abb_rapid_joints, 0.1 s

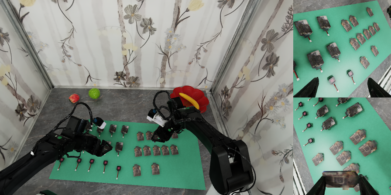R joints 18 98 75 -53 -31 -33, 312 -102 142, 2 56 -83, 84 -46 -29, 51. L joints -19 68 43 -31 26 -4, 253 140 138, 32 -57 -76, -48 -79 39, 83. Camera -99 -41 874, 67 -1 -74, 3 -100 4
T_ROB_R: MoveAbsJ [18.4,98.0,75.4,-52.8,-31.3,-33.5], vmax, fine, tool0;
T_ROB_R: g_MoveTo 51.4;
T_ROB_L: MoveAbsJ [-18.9,68.0,43.2,-31.4,26.0,-4.2], vmax, fine, tool0;
T_ROB_L: g_MoveTo 82.9;

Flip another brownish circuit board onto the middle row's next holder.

T_ROB_R: MoveAbsJ [19.8,90.8,70.3,-44.3,-42.8,-18.6], vmax, fine, tool0;
T_ROB_R: g_MoveTo 40.4;
T_ROB_L: MoveAbsJ [-18.5,60.3,37.6,-19.7,34.9,-0.6], vmax, fine, tool0;
T_ROB_L: g_MoveTo 83.4;
